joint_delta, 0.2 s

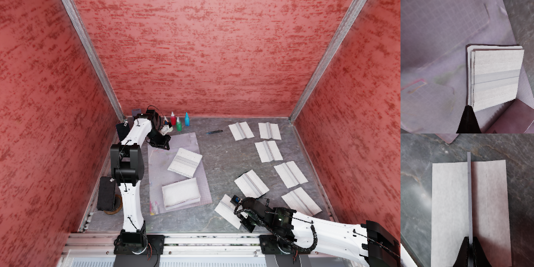R joints 63 49 15 -25 5 10, 112 -129 18, 32 40 -86, 78 -63 0, 3. L joints -2 126 110 -71 23 18, 436 226 87, 3 -39 -92, -36 -86 36, 0. Camera -118 62 891, 63 -1 -77, 0 -100 1

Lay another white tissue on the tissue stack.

R500503498498500500497
